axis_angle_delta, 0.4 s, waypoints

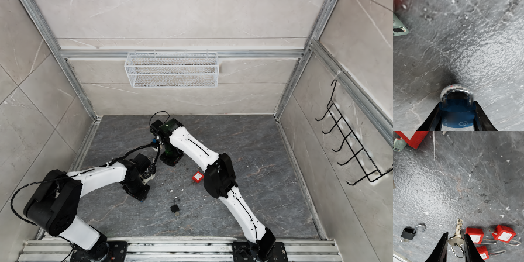R 338 41 113, 2 3 -100, 83 -56 0, 18. L 218 189 26, -4 -1 -100, -49 -87 3, 38. Camera -120 -65 880, 65 0 -76, 0 -100 0

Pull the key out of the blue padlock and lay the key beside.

right position: -0.3 -0.3 -0.5; rotation: -0.76 0.65 0.05 2.0; gripper: 1.2
left position: -1.0 0.8 -1.5; rotation: 0.89 0.44 -0.08 3.4; gripper: 0.0
